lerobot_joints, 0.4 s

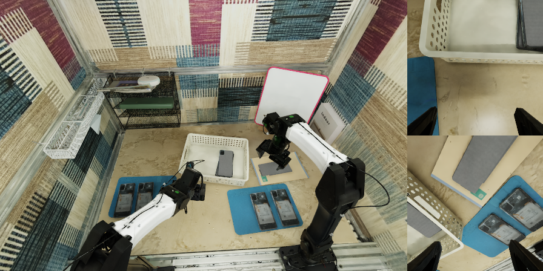R joints 8 104 96 -80 -1 61, 340 -248 164, 1 2 -100, -79 -61 -2, 85. L joints -39 83 47 -20 -13 -19, 300 110 102, 55 -17 -82, -27 -96 1, 91. Camera -72 88 879, 65 -7 -76, -14 -99 -2
{"right_j1.pos": 8.4, "right_j2.pos": 103.6, "right_j3.pos": 95.8, "right_j4.pos": -80.1, "right_j5.pos": -1.4, "right_j6.pos": 61.3, "right_grip.pos": 92, "left_j1.pos": -38.6, "left_j2.pos": 82.6, "left_j3.pos": 47.4, "left_j4.pos": -20.4, "left_j5.pos": -13.4, "left_j6.pos": -19.4, "left_grip.pos": 98}

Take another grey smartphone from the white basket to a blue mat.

{"right_j1.pos": 7.6, "right_j2.pos": 104.4, "right_j3.pos": 96.3, "right_j4.pos": -81.1, "right_j5.pos": -0.5, "right_j6.pos": 59.9, "right_grip.pos": 93, "left_j1.pos": -52.4, "left_j2.pos": 99.9, "left_j3.pos": 71.7, "left_j4.pos": -32.4, "left_j5.pos": -21.8, "left_j6.pos": -32.5, "left_grip.pos": 100}
